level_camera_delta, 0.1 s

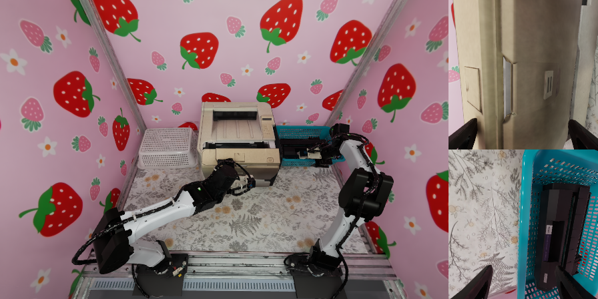R 437 744 561, -20 90 39, -2 -40 92, 72. L 24 655 428, 29 48 83, 1 86 -50, 95. Camera 888, 0 77 64, 100 0 0

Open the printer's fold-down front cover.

R513508548493496516501 L493551455529502509499
